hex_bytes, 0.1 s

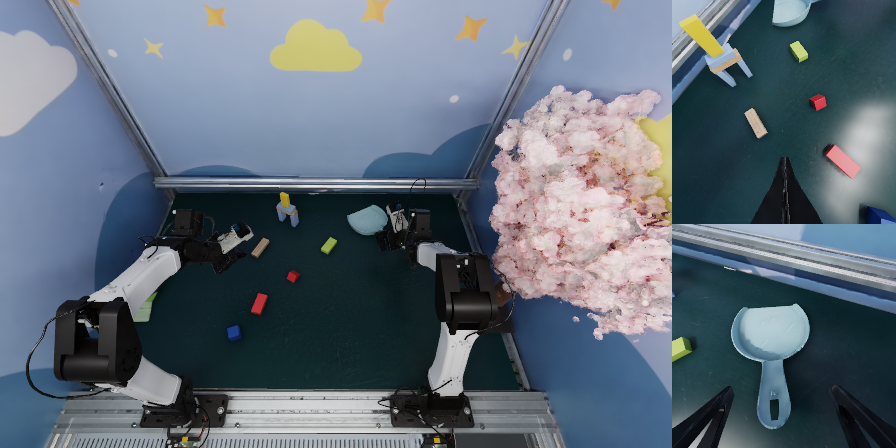R 194 821 603, -29 63 72, 93 -1 38, 95. L -267 755 466, 52 75 41, 52 11 -85, 0. Camera 894, 1 79 61, 100 -1 0

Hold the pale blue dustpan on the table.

7F57FA8318227F07ED02181780F8067A87E3840FFF
